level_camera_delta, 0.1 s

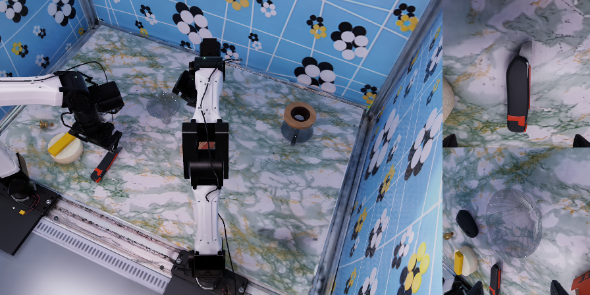R -117 837 703, -52 79 32, 77 59 -22, 49. L -360 908 583, -3 100 -1, 91 2 -41, 92. Camera 1011, 0 85 53, 100 0 0

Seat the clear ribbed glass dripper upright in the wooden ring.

R506525504483495492494 L503494501501500498501
